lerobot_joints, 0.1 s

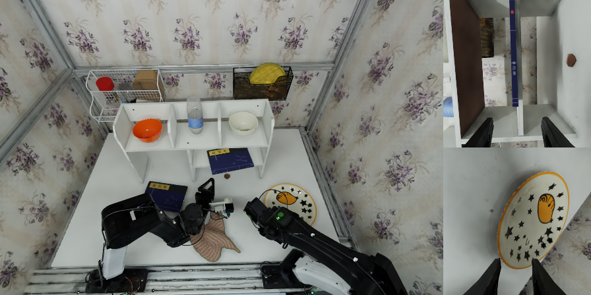R joints 40 55 31 -57 35 -15, 177 -276 85, 49 -35 -80, 63 -49 60, 33. L joints -61 115 37 76 -41 89, 311 -28 125, 94 -34 -2, -2 3 -100, 50. Camera -144 -63 876, 66 -1 -75, -2 -100 -1
{"right_j1.pos": 40.3, "right_j2.pos": 55.2, "right_j3.pos": 31.2, "right_j4.pos": -56.7, "right_j5.pos": 35.5, "right_j6.pos": -14.6, "right_grip.pos": 37, "left_j1.pos": -61.0, "left_j2.pos": 114.7, "left_j3.pos": 36.7, "left_j4.pos": 75.8, "left_j5.pos": -40.6, "left_j6.pos": 89.2, "left_grip.pos": 56}

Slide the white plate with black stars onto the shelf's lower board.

{"right_j1.pos": 40.8, "right_j2.pos": 56.3, "right_j3.pos": 27.1, "right_j4.pos": -55.2, "right_j5.pos": 34.8, "right_j6.pos": -12.6, "right_grip.pos": 38, "left_j1.pos": -61.4, "left_j2.pos": 114.7, "left_j3.pos": 36.4, "left_j4.pos": 76.9, "left_j5.pos": -42.6, "left_j6.pos": 89.4, "left_grip.pos": 56}
